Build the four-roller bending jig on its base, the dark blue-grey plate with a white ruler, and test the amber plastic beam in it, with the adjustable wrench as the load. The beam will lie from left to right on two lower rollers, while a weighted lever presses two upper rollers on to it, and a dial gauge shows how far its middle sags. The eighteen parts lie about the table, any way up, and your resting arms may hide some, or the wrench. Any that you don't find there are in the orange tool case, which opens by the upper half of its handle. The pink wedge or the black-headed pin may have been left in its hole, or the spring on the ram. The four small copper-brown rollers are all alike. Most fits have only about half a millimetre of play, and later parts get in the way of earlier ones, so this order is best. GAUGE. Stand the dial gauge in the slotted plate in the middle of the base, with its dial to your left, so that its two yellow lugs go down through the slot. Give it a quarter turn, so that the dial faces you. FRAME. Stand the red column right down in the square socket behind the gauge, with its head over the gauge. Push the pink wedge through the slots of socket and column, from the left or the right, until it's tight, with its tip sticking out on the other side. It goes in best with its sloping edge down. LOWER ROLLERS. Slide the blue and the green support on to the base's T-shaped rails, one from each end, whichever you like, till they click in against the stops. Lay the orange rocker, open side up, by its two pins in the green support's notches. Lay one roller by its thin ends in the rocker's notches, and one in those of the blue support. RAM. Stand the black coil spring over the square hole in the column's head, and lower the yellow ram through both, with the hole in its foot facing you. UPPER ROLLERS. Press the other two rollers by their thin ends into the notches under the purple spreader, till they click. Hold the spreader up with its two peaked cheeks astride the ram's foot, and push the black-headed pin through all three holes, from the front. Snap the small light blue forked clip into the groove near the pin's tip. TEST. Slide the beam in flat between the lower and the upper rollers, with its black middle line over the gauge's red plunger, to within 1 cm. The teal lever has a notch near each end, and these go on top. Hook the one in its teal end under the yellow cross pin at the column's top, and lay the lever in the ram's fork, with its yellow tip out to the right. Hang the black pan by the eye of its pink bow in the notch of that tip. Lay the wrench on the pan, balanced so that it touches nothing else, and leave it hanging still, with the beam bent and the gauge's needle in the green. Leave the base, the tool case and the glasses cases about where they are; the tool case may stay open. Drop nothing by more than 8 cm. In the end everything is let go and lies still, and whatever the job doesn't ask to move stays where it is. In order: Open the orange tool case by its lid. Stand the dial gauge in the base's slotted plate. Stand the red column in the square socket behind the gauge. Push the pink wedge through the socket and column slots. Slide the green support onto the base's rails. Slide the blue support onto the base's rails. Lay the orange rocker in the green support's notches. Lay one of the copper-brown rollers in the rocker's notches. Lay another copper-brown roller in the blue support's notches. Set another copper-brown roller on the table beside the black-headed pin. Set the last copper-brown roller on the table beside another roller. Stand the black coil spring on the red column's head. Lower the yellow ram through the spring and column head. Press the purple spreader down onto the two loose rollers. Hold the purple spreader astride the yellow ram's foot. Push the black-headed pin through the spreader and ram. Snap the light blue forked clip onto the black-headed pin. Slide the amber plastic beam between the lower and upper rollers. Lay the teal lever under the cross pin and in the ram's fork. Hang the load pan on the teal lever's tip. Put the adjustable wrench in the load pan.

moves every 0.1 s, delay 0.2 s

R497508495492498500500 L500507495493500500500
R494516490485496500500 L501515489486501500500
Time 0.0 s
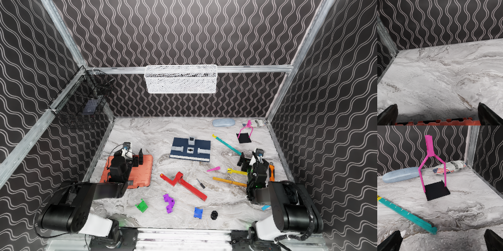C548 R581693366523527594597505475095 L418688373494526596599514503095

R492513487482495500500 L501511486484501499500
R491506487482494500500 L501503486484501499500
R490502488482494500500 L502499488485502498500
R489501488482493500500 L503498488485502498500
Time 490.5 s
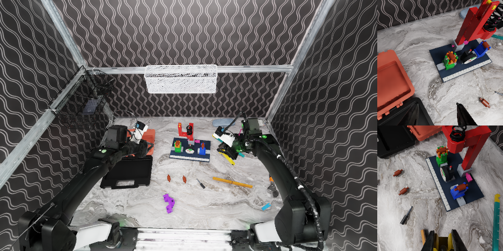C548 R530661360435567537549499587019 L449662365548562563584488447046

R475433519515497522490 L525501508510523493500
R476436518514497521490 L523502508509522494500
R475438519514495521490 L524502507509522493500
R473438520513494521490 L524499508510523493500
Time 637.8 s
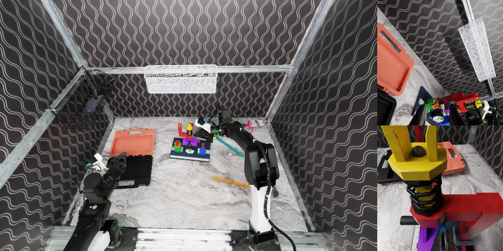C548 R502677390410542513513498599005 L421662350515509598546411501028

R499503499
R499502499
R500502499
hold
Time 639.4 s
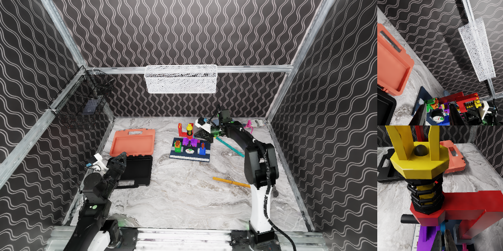C548 R503678389410542512513499599005 L421662350515509598546411501028

R512503500496501499496
R511503500496501499496
R511503500497501499496
R511503500497501499496
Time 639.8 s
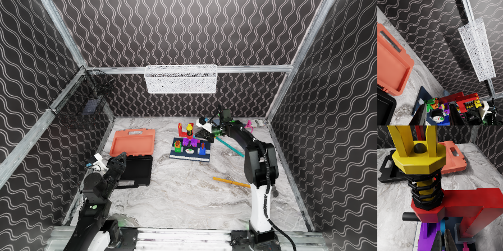C548 R503678389410542511512500599005 L421662350515509598546411501028

R511503500496501499496
R511503500496501499496
R512504501496503500496
R512505502496505500496
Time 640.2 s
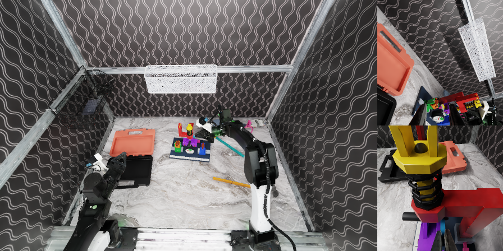C548 R504678389410542510511500599005 L421662350515509598546411501028

R512505502496504500496
R512505502497504499496
R512504502497504498496
R512504502497504498496
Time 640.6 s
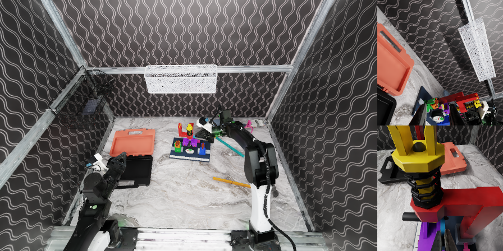C548 R504678389409540510512501599005 L421662350515509598546411501028

R512503502498504498496
R512503502498503498496
R512503502498503498496
R512502502498503498496
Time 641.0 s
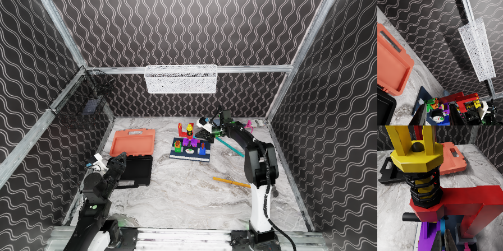C548 R504678389409540511512502599005 L421662350515509598546411501028

R512502502498503498496
R512503502498503497496
R511505502497502496496
R511505502497502496496
R511505502497502497496
R511505502498502497496
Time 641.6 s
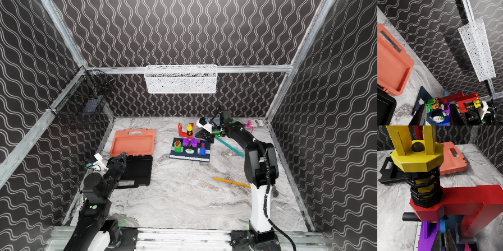C548 R504678389409541510512502599005 L421662350515509598546411501028

R510505502498502498496
R510505502498502498496
R510505502497502498496
R510505502497502498496
R510505502498502498496
R508505502498502497496
R506505501497502497496
R504506502497502497496
R502506502497502497496
R503507503498502497496
R502507503498502497496
R502507503498502497496
R502507503498502497496
R503507503498502498496
R503507503498502498496
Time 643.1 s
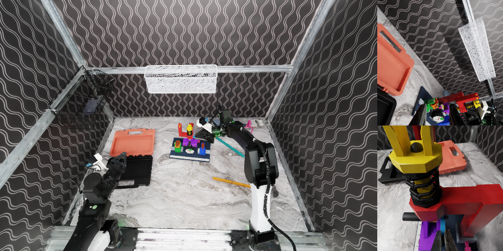C548 R504678389410541511513503599005 L421662350515509598546411501028

R503507503498502498496
R503507503499501498496
R503507503
R503507503
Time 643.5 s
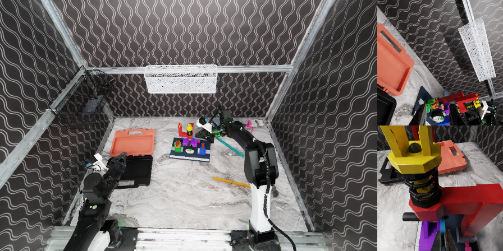C548 R504679389410541511513503599005 L421662350515509598546411501028

R501506503
R500506503
R499506503
R497507503
R497506504
R497506504
R497506504
R497505504
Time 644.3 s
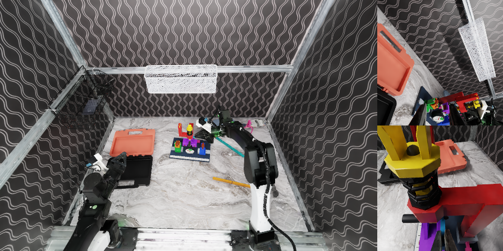C548 R503679390410542511513504599005 L421662350515509598546411501028

R497504503
R497503502
R496503502
R496503501
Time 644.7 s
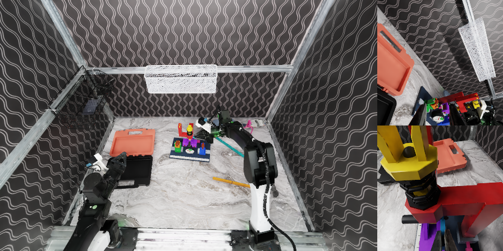C548 R503680390410542511514504599005 L421662350515509598546411501028

R498503501
R499502501
R500502501
R500502501
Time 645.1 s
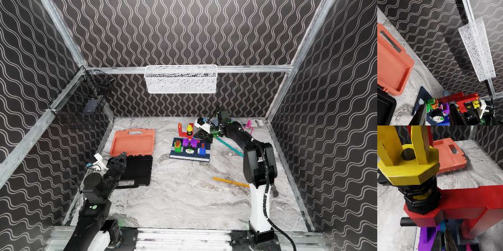C548 R502680390410543511514504599005 L421662350515509598546411501028

R500502501
R500502501
R500502501
R500502501
R504503501
R508503502
R511503502
R513504501498500500496
R514505499
R514505499
R516505499497501500496
R518506499496501500496
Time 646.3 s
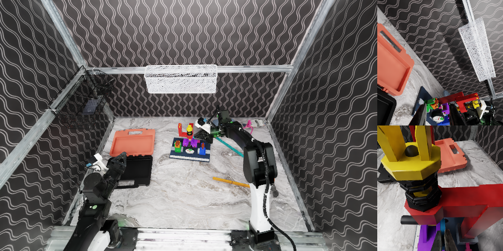C548 R503680390410542510513502599005 L421662350515509598546411501028

R517506499496501500496
R515506499496501500496
R513506500497502499496
R512506500497502499496
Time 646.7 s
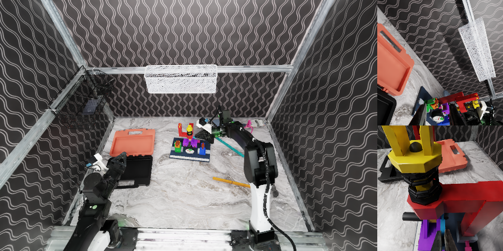C548 R504680389409541510512503599005 L421662350515509598546411501028

R512506500497502499496
R512506500496502499496
R512506500497502499496
R512506500497502499496
R511507500497502498496
R509507500498502497496
R509506500498502497496
R509506500499502496496
R509507500499502496496
R509506500499502496496
R509507500498502496496
R509506500498502496496
R509506500498502496496
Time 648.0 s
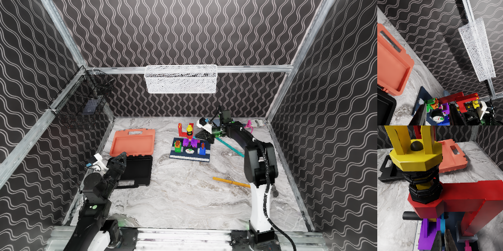C548 R504680389409541510512502599005 L421662350515509598546411501028

R509506500498502496496
R509506500498502496496
R509506500498502496496
R510507501498502496496
R510507501497502496496
R510507501497502496496
R510507501497503496496
R510507501497503497496
R510507501497503497496
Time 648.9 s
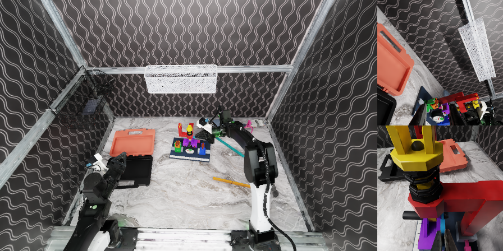C548 R504680389410542510512502599005 L421662350515509598546411501028

R510507501497503497496
R510507501497502497496
R510507501497502497496
R510507501497503497496
R509507500497502497496
R508506498498502497496
R506507499498502497496
R503508499497502497496
R502508500497502497496
R503509500498502497496
R503509501498502497496
R503509500498502497496
R504508500498502497496
R504508500498502497496
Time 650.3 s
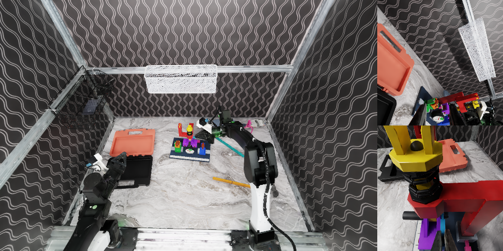C548 R504680389410542510512502599005 L421662350515509598546411501028

R504508501498502497496
R504508501498502497496
R504508500498502497496
R503508500498502497496
R502508501498502497496
R501508501498501497496
R499508501498501497496
R498507501
R498507502
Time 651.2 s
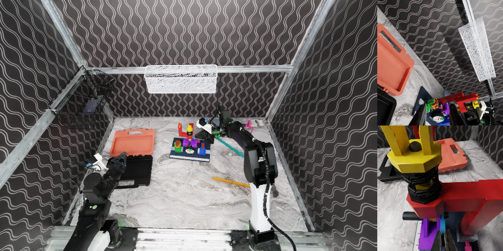C548 R504680389410542510512503599005 L421662350515509598546411501028

R498507503
R498507503
R498506503
R498505501
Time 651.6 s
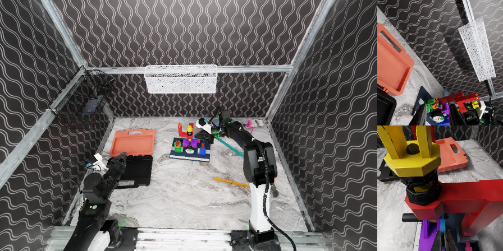C548 R503681390410543510512504599005 L421662350515509598546411501028

R498503501500500498496
R498503500
R497503499
R497503499
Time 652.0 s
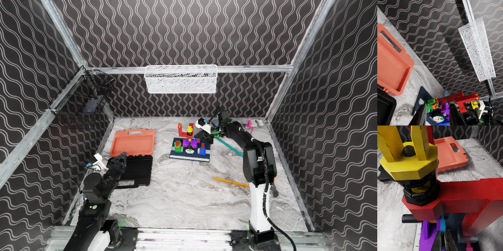C548 R503681390410543510512504599005 L421662350515509598546411501028

R497503499
R498503499
R498503499
R498503499
R498503499
R498503499
R498503499
R502504500
R506504500
R508504500
R508504500
R511505500
R512505499499499498496
R511505499
R512505499
